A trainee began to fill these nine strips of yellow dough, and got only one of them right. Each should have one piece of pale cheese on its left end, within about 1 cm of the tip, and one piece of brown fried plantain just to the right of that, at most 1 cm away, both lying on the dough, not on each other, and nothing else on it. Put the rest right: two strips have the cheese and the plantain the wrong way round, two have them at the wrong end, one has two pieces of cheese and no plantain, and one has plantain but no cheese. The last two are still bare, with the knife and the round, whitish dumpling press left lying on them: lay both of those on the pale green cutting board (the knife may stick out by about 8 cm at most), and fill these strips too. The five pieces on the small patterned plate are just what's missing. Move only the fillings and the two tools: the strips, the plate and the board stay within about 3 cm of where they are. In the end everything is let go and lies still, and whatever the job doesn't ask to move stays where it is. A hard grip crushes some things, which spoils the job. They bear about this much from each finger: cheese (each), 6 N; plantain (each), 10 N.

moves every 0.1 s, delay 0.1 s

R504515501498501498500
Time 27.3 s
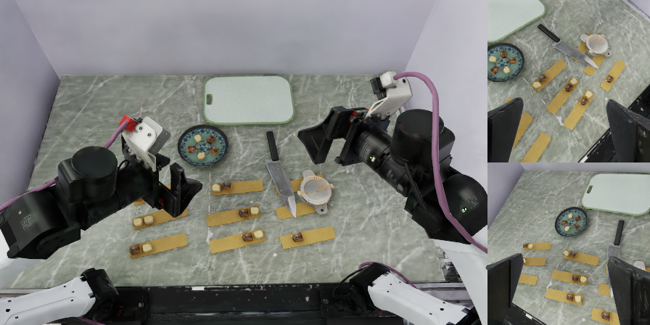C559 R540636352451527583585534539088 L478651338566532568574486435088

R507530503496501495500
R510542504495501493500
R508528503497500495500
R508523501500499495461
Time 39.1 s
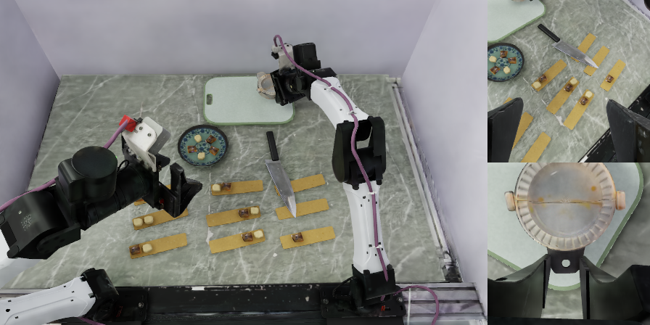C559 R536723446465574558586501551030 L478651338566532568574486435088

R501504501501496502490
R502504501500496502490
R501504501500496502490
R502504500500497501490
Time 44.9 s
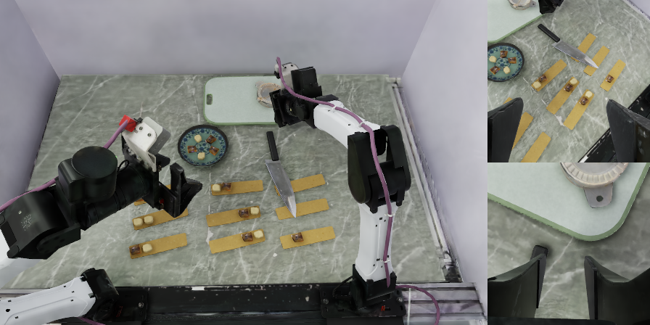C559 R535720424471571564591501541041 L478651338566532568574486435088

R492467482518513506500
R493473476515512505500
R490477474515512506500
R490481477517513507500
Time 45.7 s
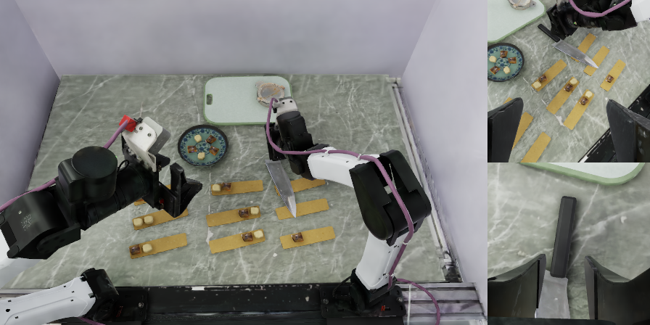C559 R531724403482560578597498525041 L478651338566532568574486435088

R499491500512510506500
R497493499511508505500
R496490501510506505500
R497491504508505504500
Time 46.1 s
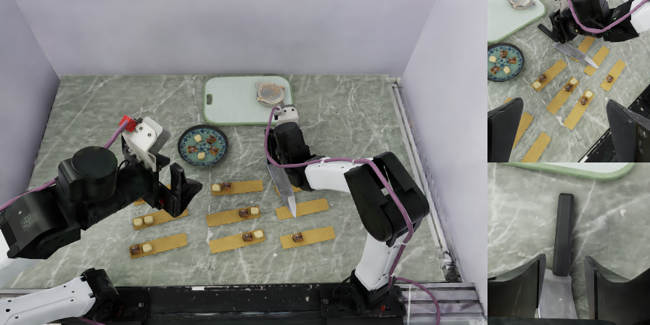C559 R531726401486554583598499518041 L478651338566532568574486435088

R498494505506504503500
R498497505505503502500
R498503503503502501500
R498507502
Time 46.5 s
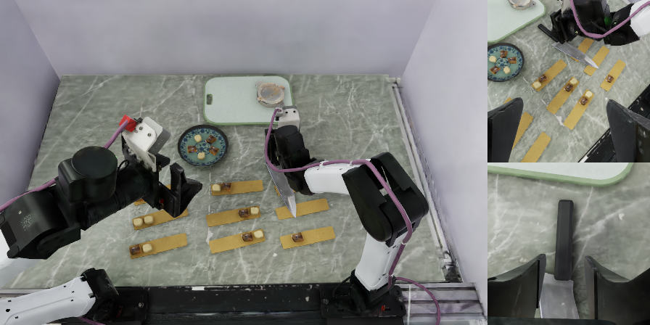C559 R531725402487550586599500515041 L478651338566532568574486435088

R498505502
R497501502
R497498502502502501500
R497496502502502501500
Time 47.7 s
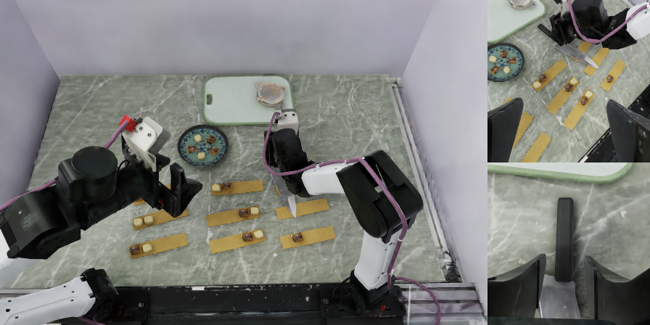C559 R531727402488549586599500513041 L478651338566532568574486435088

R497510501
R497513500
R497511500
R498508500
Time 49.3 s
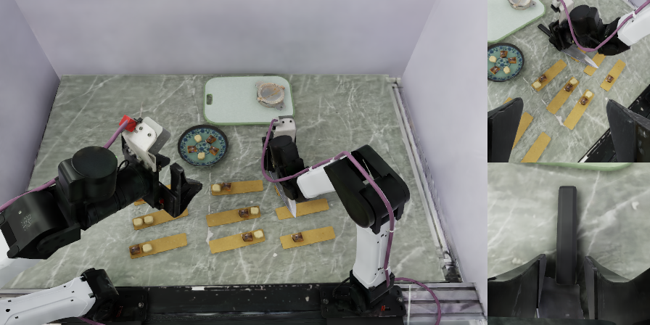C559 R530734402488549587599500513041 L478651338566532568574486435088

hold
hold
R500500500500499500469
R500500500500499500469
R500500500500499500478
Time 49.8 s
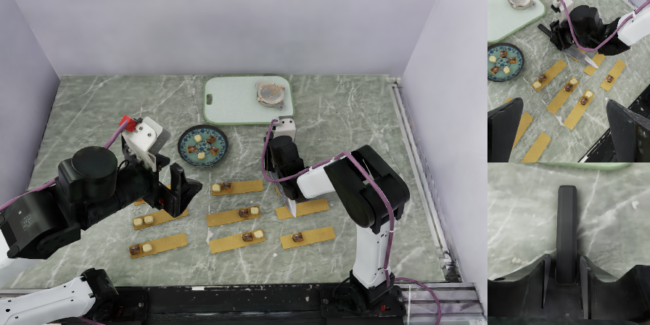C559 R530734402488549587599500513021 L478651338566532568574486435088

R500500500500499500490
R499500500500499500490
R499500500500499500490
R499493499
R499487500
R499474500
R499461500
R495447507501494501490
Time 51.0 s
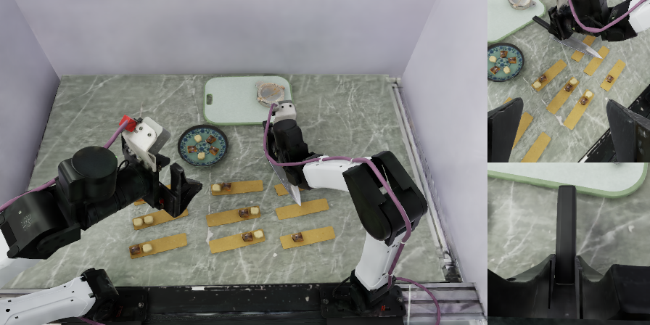C559 R527720406479550584597502523021 L478651338566532568574486435088

R475488533500480498490
R474497532499478498490
R476496531500480498490
R475490534502479500490
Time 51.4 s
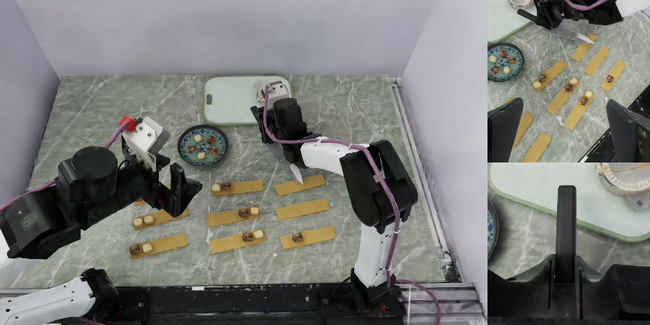C559 R521719416465551579592502539021 L478651338566532568574486435088

R473485537503478500490
R474483534504479501490
R473485535504478501490
R474488533502477500490
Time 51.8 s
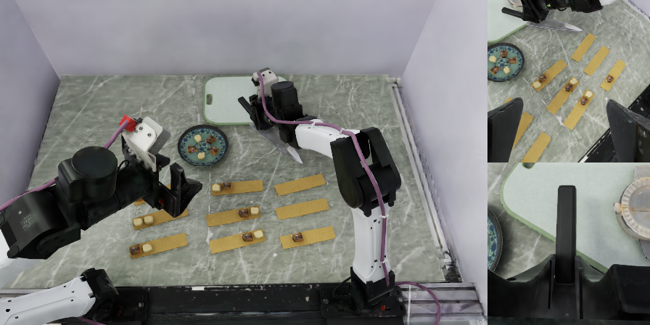C559 R514719428450550571583503556021 L478651338566532568574486435088

R477488529502481500490
R478489528502481500490
R479491525501480500490
R477491529502479501490
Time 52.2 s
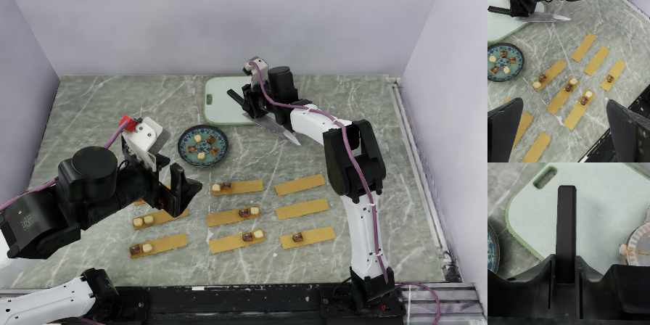C559 R507719438439550562572503569021 L478651338566532568574486435088

R480493527502480501490
R488495514500485500490
R490497509500486500490
R491496506500487500490
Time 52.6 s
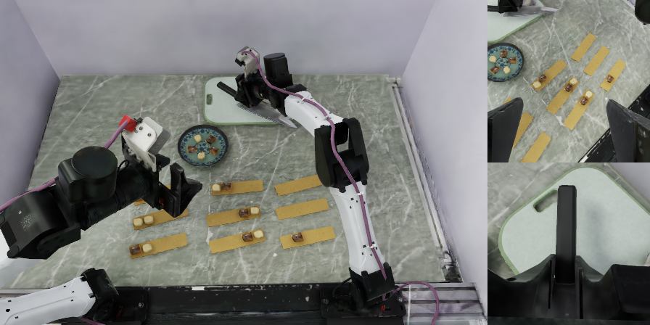C559 R502721446431550553562503578021 L478651338566532568574486435088

R490493509502488501490
R494492506501491501490
R498495501501494501490
R500495499501495501490
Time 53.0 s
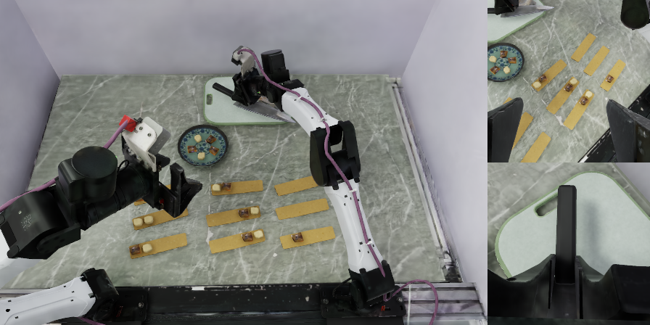C559 R500723448428550547556504583021 L478651338566532568574486435088

R500495500502496501490
R500497500502497501490
R500500501502497501490
R500502501502497501490
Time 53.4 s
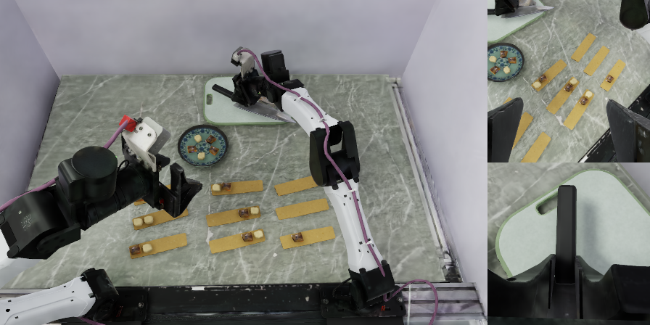C559 R500724448427550547555503583021 L478651338566532568574486435088

R500499502502497502490
R500496502503497502490
R500494502503497502490
R500493503503498502490
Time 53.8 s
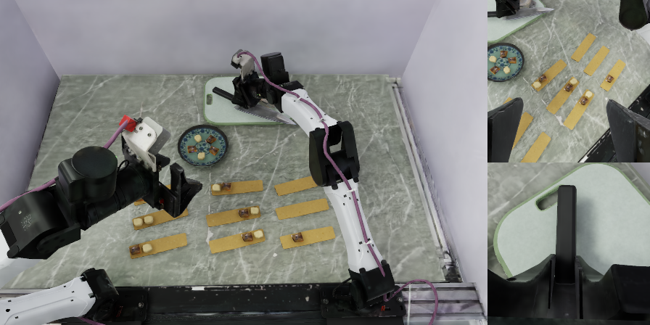C559 R500726447427551546555504583021 L478651338566532568574486435088

R499491503503498502490
R499490503503498502490
R500491503503498502490
R500492503503498501490
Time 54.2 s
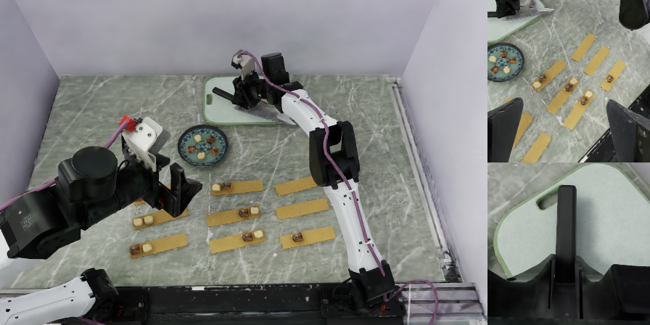C559 R500726447426550545554504584021 L478651338566532568574486435088

R500493502
R499494501
R498494501
R498495501
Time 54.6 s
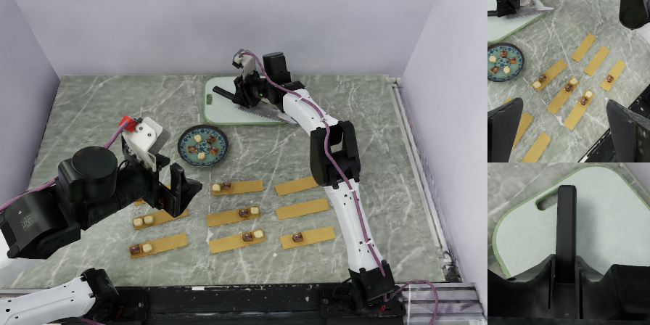C559 R500725448426549545553503585021 L478651338566532568574486435088

R498495501
R498495501
R498496501
R499498500
hold
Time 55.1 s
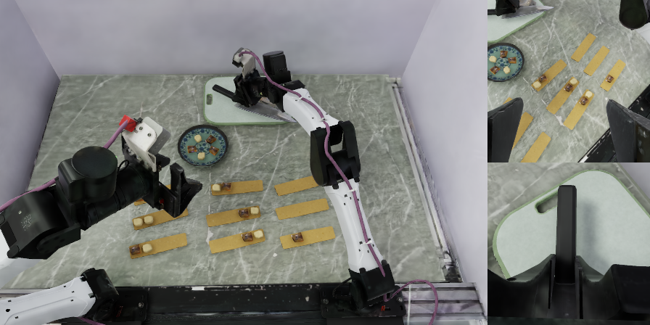C559 R500724448425548546553502585021 L478651338566532568574486435088

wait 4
R501508499
R501514499
R500518499
R500518499
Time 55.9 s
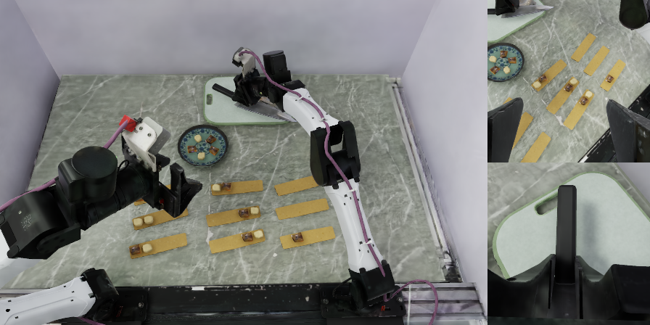C559 R500724449425548546553502585021 L478651338566532568574486435088

R501520499
R501522499
R501525498
R501527497
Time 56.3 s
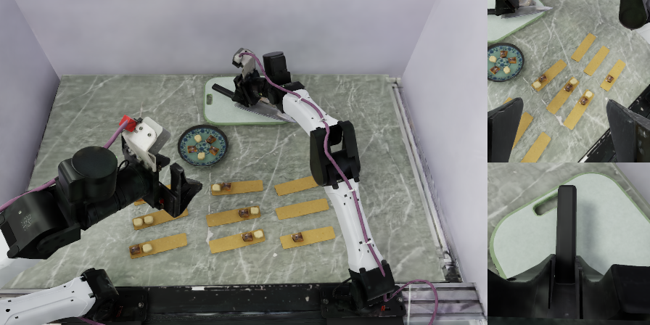C559 R500725449425547547553501585021 L478651338566532568574486435088

R502528498
R502525498
R501521498
R501518497
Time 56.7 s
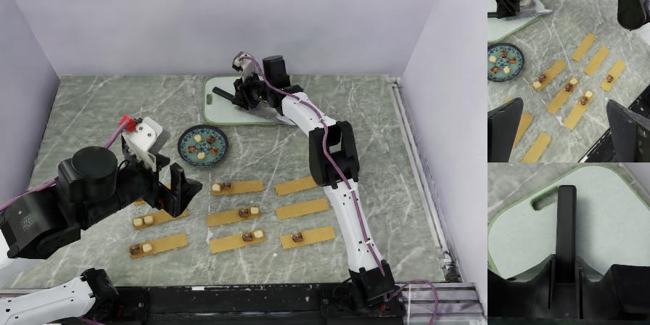C559 R500728449425548546553502585021 L478651338566532568574486435088

R501516498
R502516498
R501516497
R501516497
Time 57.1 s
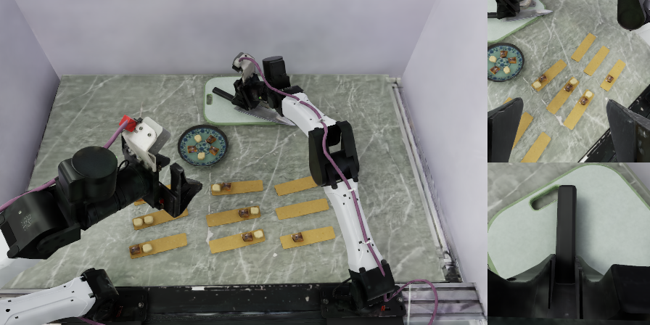C559 R500729449425547546553501585021 L478651338566532568574486435088

R501515497
R502511498
R501505499
hold
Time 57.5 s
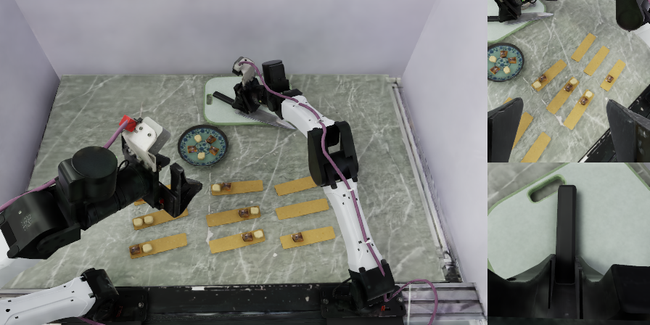C559 R500732448425548546553502585021 L478651338566532568574486435088

hold
hold
R501500499499501500516
R501500499499501500516
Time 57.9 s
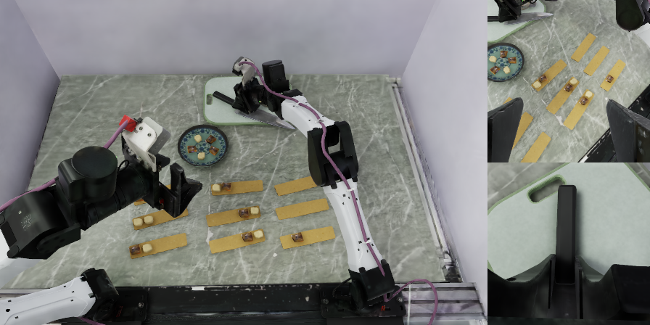C559 R500732448425548546553502585021 L478651338566532568574486435088

R501500499499501500514
hold
hold
hold
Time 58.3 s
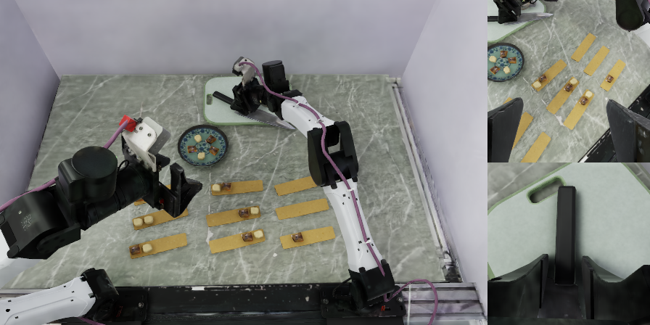C559 R500732449425547546553502585036 L478651338566532568574486435088

hold
R501494499
R501488499
R501476499
R501463499
R500446496498501498500
R498429496499501498500
R493429485500500496500
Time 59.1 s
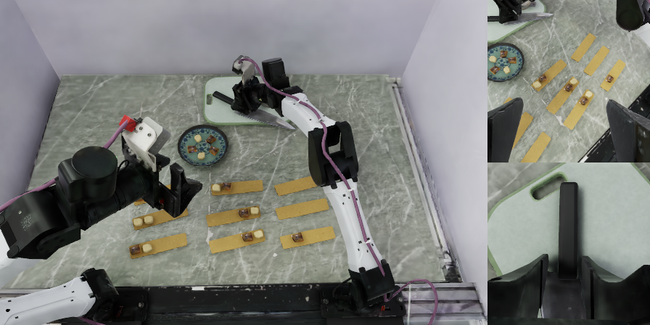C559 R501730448427552544554505584036 L478651338566532568574486435088

R487436471500499495500
R483454458498499493500
R479470452496498491500
R480482453496499491500
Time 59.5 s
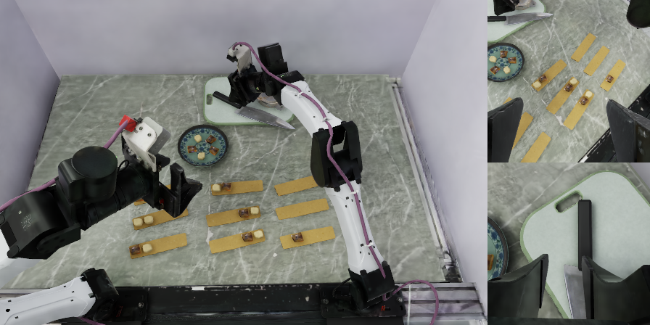C559 R498715440429556543554504584036 L478651338566532568574486435088

R484490456496500490500
R488493456496501490500
R488488459497501491500
R487485460498501492500
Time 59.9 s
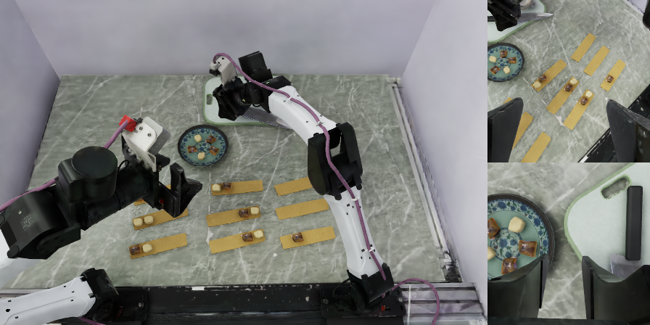C559 R491716425435567537552504585036 L478651338566532568574486435088

R486490461498501492500
R487498462498501492500
R489504465497501492500
R494502477498502495500
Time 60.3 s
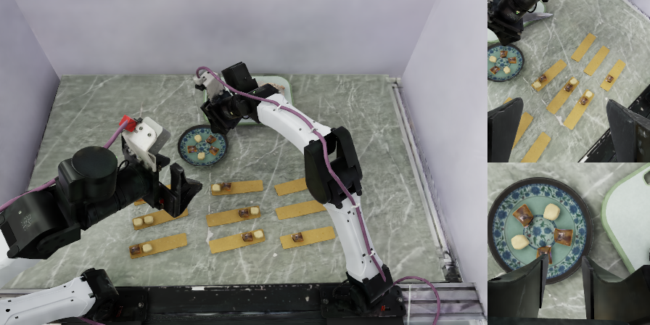C559 R486718412441574533551503586036 L478651338566532568574486435088

R496502486499502496500
R498501492500502497500
R498501494501502497500
R498503494501501497500
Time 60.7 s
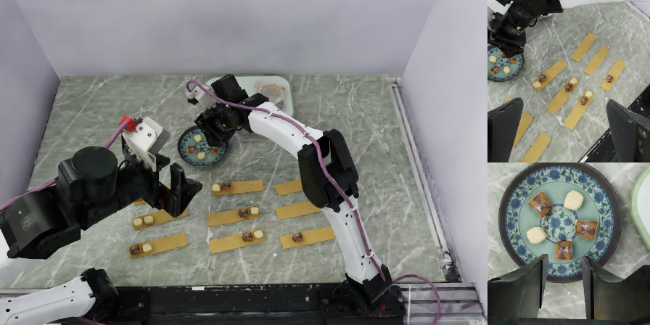C559 R485723406446578530552503586036 L478651338566532568574486435088

R497501495
R495500497
R496500500
R496501502
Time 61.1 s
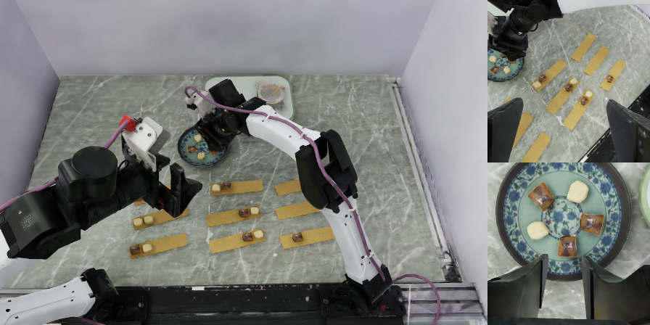C559 R485726404449581529552502585036 L478651338566532568574486435088

R495501504
R494500505503500502500
R494500505502500502500
R495499504502500502500
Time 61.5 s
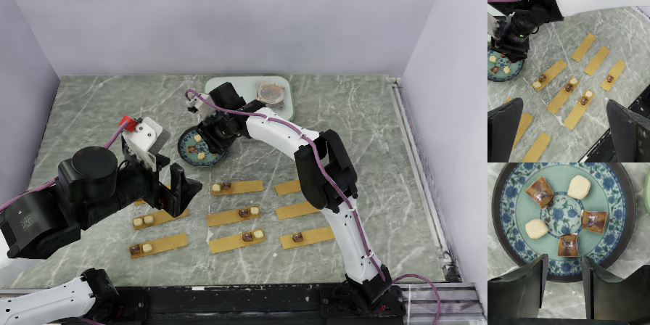C559 R485728404449581529552502585036 L478651338566532568574486435088

R495499504
R495499504
R495498503
R495499503
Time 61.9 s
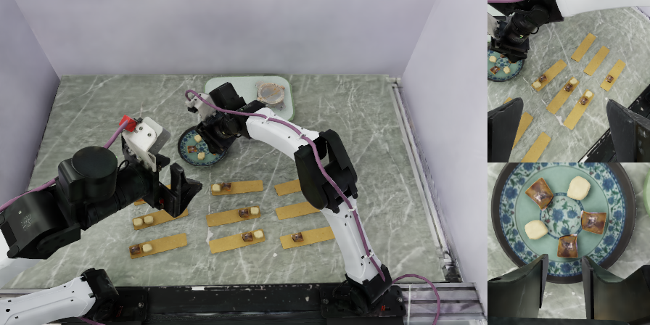C559 R485728404449581529552502585036 L478651338566532568574486435088

R495499503
R496499502
R497500501
R498501501
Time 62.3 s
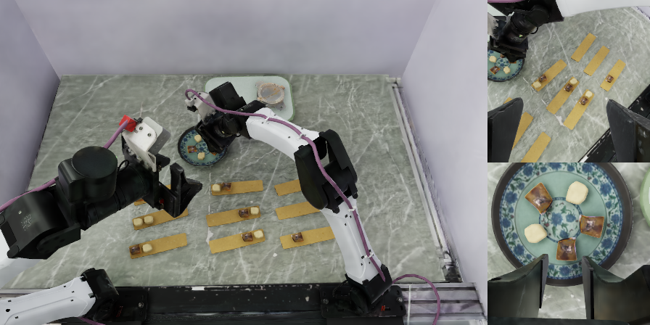C559 R485727405448580531552502585036 L478651338566532568574486435088

hold
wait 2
R499506501
R499508501
R499509501
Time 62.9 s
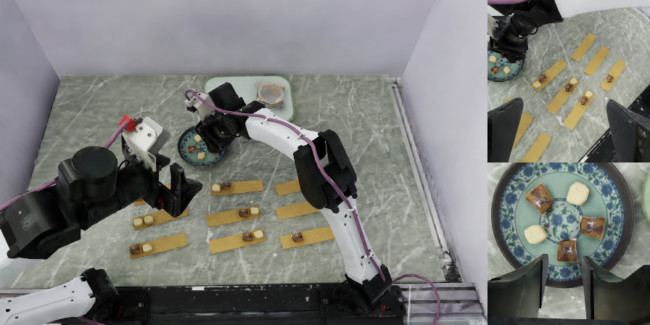C559 R484728405448580530552502585036 L478651338566532568574486435088

R499510500
R500512499
R501514498
R502517496
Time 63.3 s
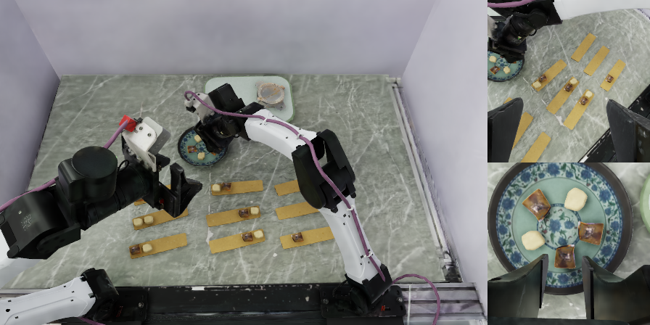C559 R483729406447578532552501585036 L478651338566532568574486435088

R503515496
R503512496
R503509496
R503507496
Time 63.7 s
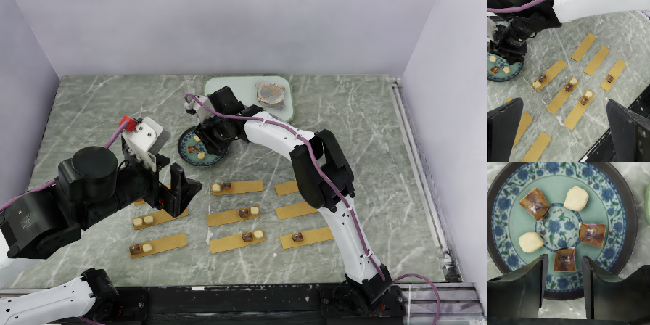C559 R483732406447579532552501585036 L478651338566532568574486435088

R503507496
R504508495
R503507496
R502504497
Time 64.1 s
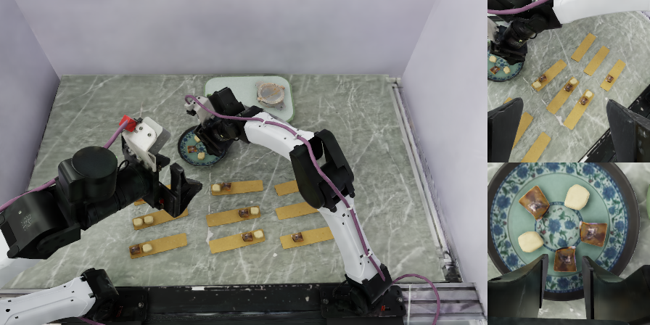C559 R484733405447579531552501585036 L478651338566532568574486435088

hold
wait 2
R500499500500500500495
R500499500500501500495
R500499500500501500495
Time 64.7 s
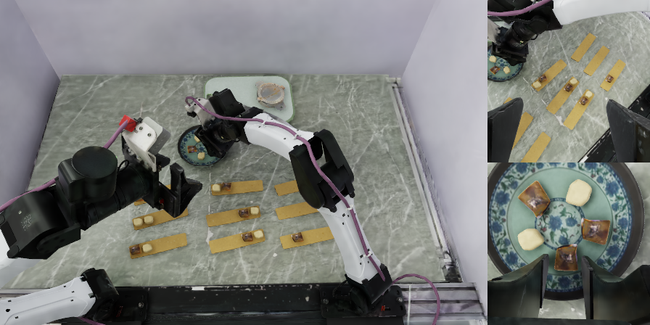C559 R484733405448579531552502585033 L478651338566532568574486435088

R500499500500500500495
R501499500500500500495
R501499501500500500495
R501499500500500500495
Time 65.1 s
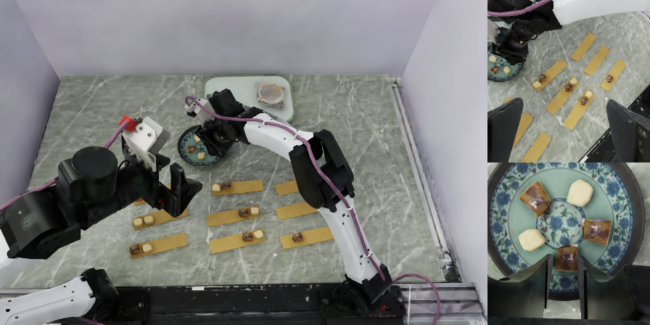C559 R484733405447579531552502585026 L478651338566532568574486435088

R501499500500500500495
R501500500500500500495
hold
hold
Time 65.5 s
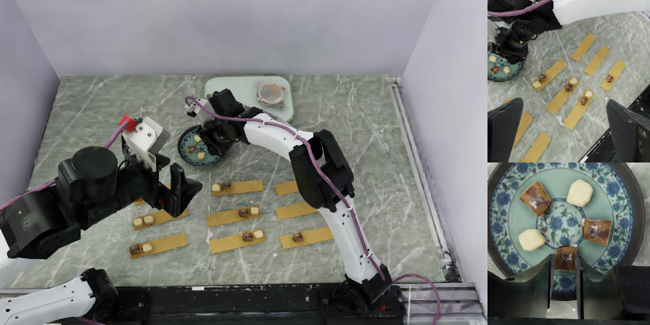C559 R484733405448579530552502585022 L478651338566532568574486435088

hold
R501493500
R501487500
R501475500
R500463500
R510449495501495500500
R518438491502490501500
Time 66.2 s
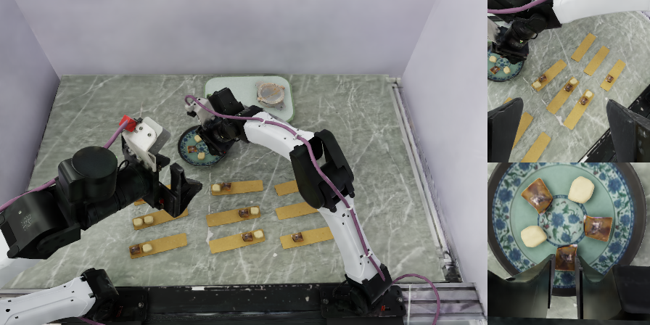C559 R484732404449581529552503585021 L478651338566532568574486435088

R530444483502485502500
R538452480503482503500
R543468477502481503500
R543482474501480502500
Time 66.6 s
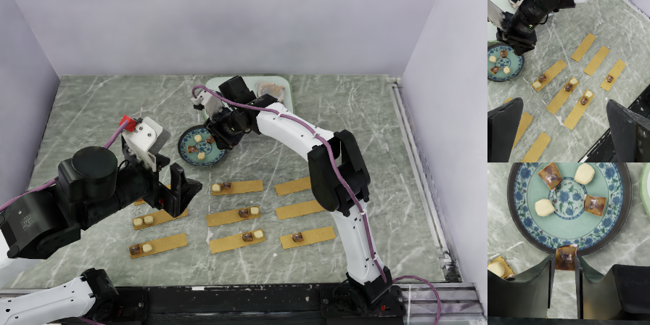C559 R492720400446580525544502590021 L478651338566532568574486435088

R539488473501479502500
R537488472501479502500
R536485473502479503500
R536482474502478504500
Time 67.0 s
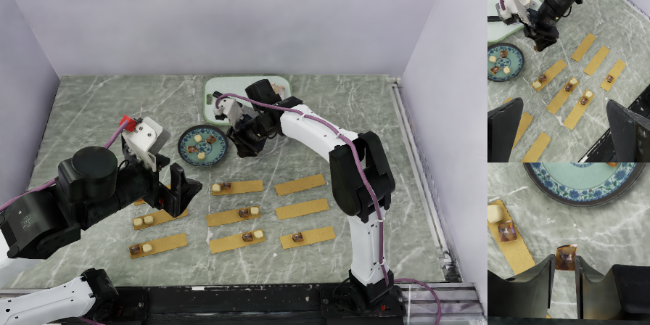C559 R506720393444581515531504595021 L478651338566532568574486435088

R536483473502478504500
R537486471501478504500
R538489468501478503500
R537490467500478504500
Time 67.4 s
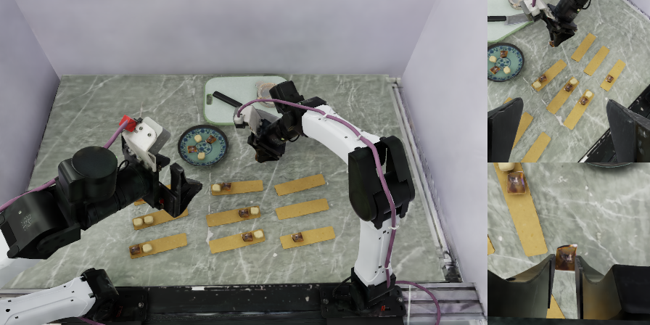C559 R520718387441581506513502599021 L478651338566532568574486435088

R537495468500478504500
R536499468500478504500
R533503468499479504500
R521500473499483504500
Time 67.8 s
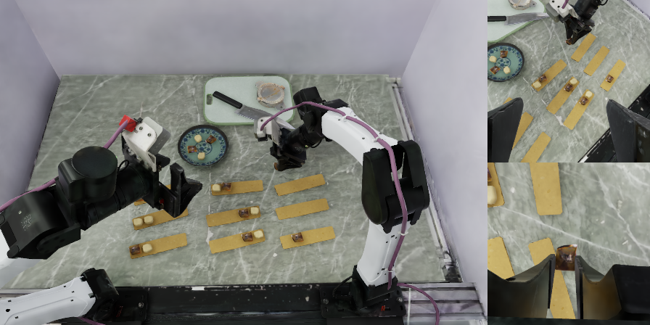C559 R532720381441581498499502600021 L478651338566532568574486435088

R513501478499485505500
R507503482500487505500
R506505483499488505500
R507506484498490505500
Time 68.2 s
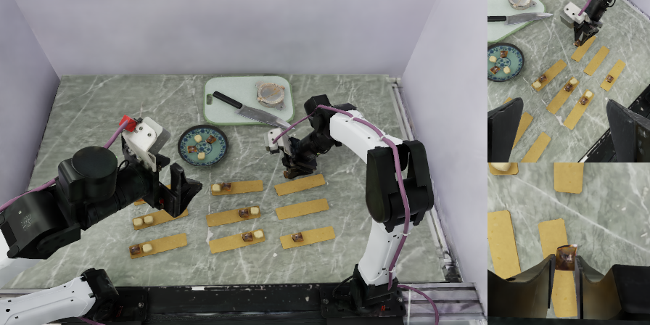C559 R537724378442581492487501599021 L478651338566532568574486435088

R504503487498492505500
R501504488497494505500
R498506488496496504500
R497507489495497504500
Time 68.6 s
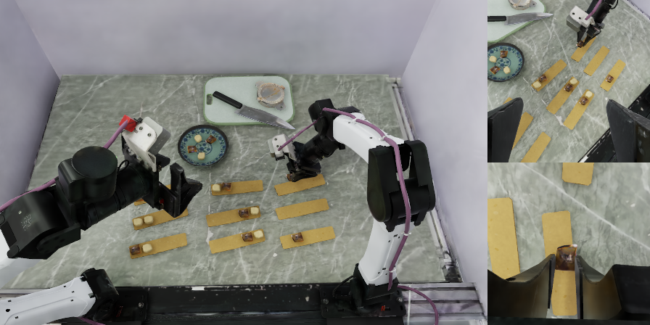C559 R539725377442581490481499598021 L478651338566532568574486435088

R497509490495498504500
R497509491495498504500
R496509492495499504500
R496505493496499504500
